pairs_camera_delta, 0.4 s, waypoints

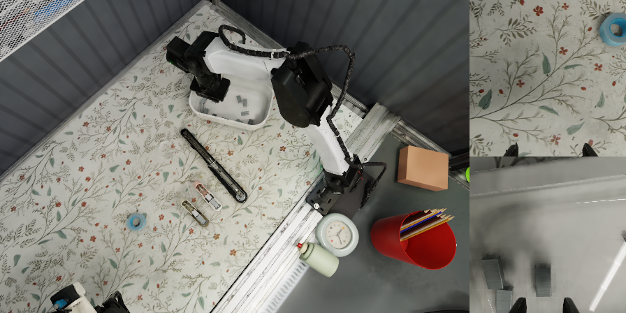R -65 -192 803, 6 13 99, 93 36 -10, 23. L -281 327 561, -30 -14 94, 80 -58 17, 47. Camera 760, 0 -27 -96

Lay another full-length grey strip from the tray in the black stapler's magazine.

R: position x=-1 y=+3 z=+20 rotation rx=+0.3 ry=-0.6 rz=-0.9 grip=+1 | L: position x=+0 y=+0 z=+0 rotation rx=+0.0 ry=+0.1 rz=+0.0 grip=+1
